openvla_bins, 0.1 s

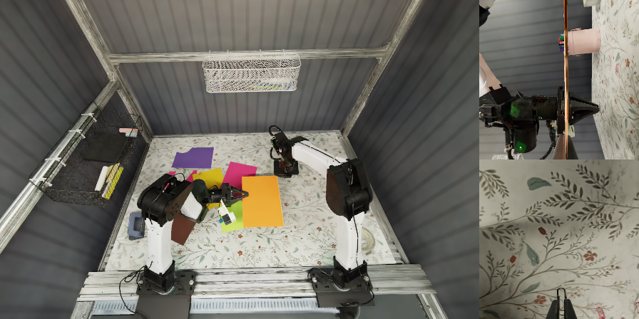R 205 77 890, 9 50 86, 99 2 -11, 6. L 22 141 774, 100 -6 -3, 5 54 84, 0. Camera 821, -3 -62 -79

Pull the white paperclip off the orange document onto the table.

134 136 125 127 126 125 3 117 125 129 128 124 124 0
